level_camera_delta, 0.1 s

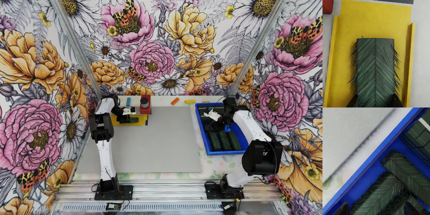R 332 738 470, -23 94 23, 71 0 70, 62. L -243 841 596, 47 88 3, 10 -2 -100, 38. Camera 885, 0 76 65, 100 0 0

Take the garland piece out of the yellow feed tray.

R500500500500500500501 L500435497509500503489
